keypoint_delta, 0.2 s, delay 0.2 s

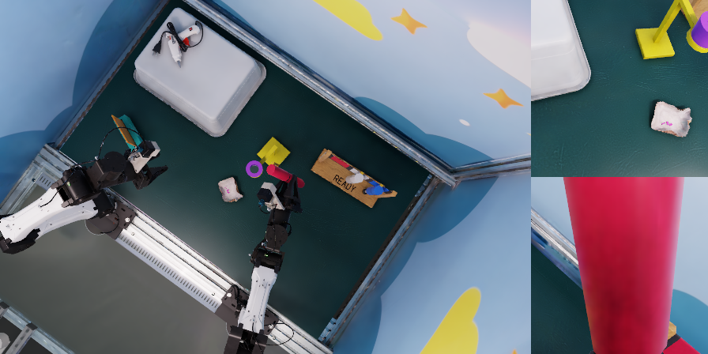R 71 1209 81, 26 10 96, 81 -57 -16, 26. L -307 1208 129, 69 65 30, 55 -20 -81, 47. Camera 1471, 0 100 7, 100 0 0

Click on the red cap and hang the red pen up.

R568572498576462480537512475 L499523514463545463489518489
